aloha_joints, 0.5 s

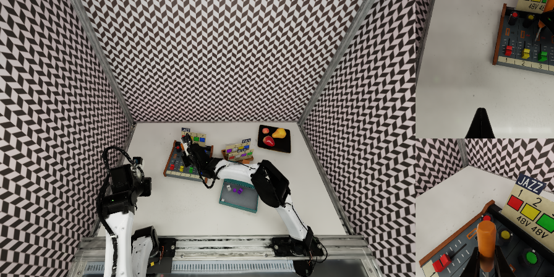R joints 53 130 95 9 15 8, 411 185 131, 73 54 -43, 59 -81 -2, 15. L joints 15 40 45 -54 9 11, 214 335 187, 65 1 -76, 0 -100 -1, 0. Camera -123 71 879, 64 0 -77, -1 -100 0
[0.259, 0.699, 0.777, -0.945, 0.152, 0.196, 0.00, 0.934, 2.267, 1.662, 0.165, 0.259, 0.141, 0.17]

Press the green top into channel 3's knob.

[0.259, 0.699, 0.777, -0.945, 0.152, 0.196, 0.00, 0.891, 1.882, 1.482, -0.660, 0.053, 0.027, 0.00]
